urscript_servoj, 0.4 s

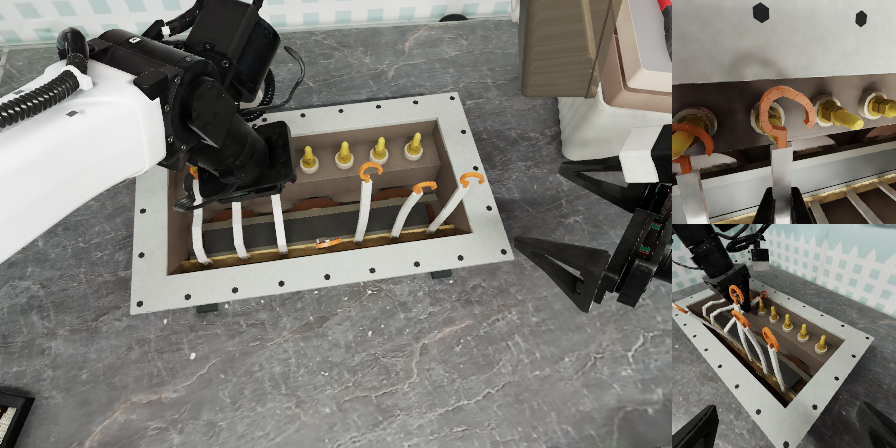R joints -4 50 30 -10 -48 -22, 268 -196 208, 62 70 -35, 74 -67 -1, 93. L joints -30 112 90 -49 6 -31, 377 72 103, 20 -23 -95, 1 -97 24, 10. Camera 102 23 565, 42 -5 -91, -9 -100 1
servoj([-0.0654, 0.8657, 0.5269, -0.1826, -0.8331, -0.3878]) # right
rq_move(0) # right
servoj([-0.5307, 1.9614, 1.5705, -0.8537, 0.1133, -0.5482]) # left
rq_move(228) # left

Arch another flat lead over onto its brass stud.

servoj([-0.5269, 1.9615, 1.5745, -0.8790, 0.1219, -0.5652]) # left
rq_move(255) # left
